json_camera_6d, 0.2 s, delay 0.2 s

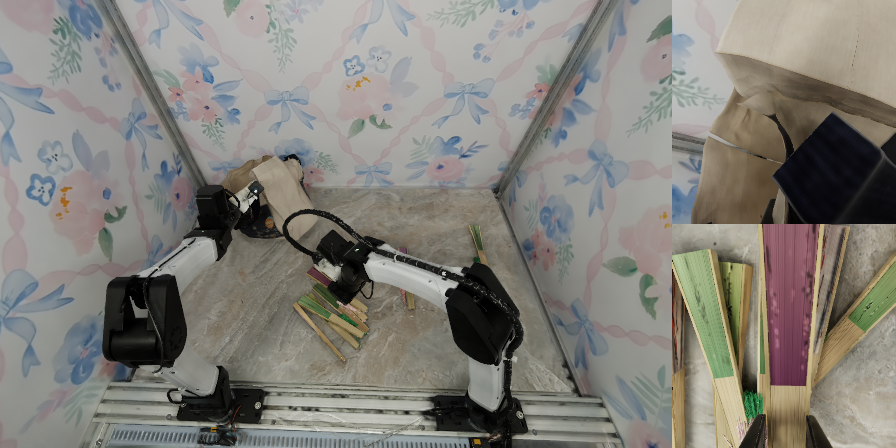R 21 188 821, -15 50 85, 64 -61 47, 22. L -288 -75 880, -2 -48 88, 63 67 38, 6. Camera 850, -3 -62 -78
{"right": {"position": [0.021, 0.188, 0.821], "rotation": [-0.755, -0.615, 0.229, 0.638, -0.609, 0.472], "gripper": 0.022}, "left": {"position": [-0.288, -0.075, 0.880], "rotation": [0.775, -0.562, -0.291, 0.632, 0.673, 0.385], "gripper": 0.006}}

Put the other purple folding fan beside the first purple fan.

{"right": {"position": [0.137, 0.125, 0.837], "rotation": [-0.143, -0.937, 0.319, 0.989, -0.125, 0.077], "gripper": 0.007}, "left": {"position": [-0.288, -0.075, 0.880], "rotation": [0.775, -0.561, -0.291, 0.632, 0.673, 0.384], "gripper": 0.000}}
